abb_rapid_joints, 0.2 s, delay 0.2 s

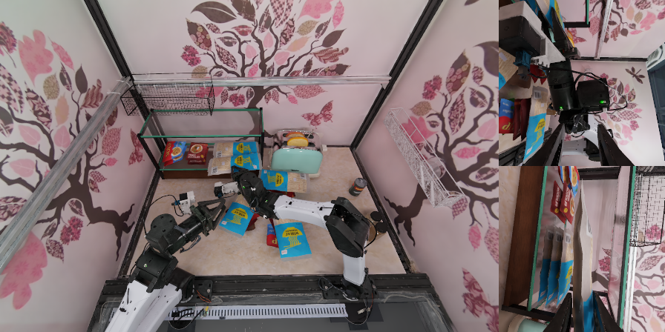R joints 55 112 79 20 28 -85, 395 119 232, 88 44 -19, 16 10 98, 24. L joints -23 25 35 -16 24 -88, 190 150 312, 68 -73 -8, 5 -6 100, 36. Camera -123 61 883, 64 0 -77, -2 -100 -1
T_ROB_R: MoveAbsJ [55.1,112.4,79.4,20.3,27.8,-85.4], vmax, fine, tool0;
T_ROB_R: g_MoveTo 24.0;
T_ROB_L: MoveAbsJ [-22.8,24.7,35.3,-15.6,24.1,-88.2], vmax, fine, tool0;
T_ROB_L: g_MoveTo 35.9;

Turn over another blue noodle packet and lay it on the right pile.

T_ROB_R: MoveAbsJ [55.6,116.9,84.9,14.1,30.1,-77.2], vmax, fine, tool0;
T_ROB_R: g_MoveTo 21.8;
T_ROB_L: g_MoveTo 36.3;
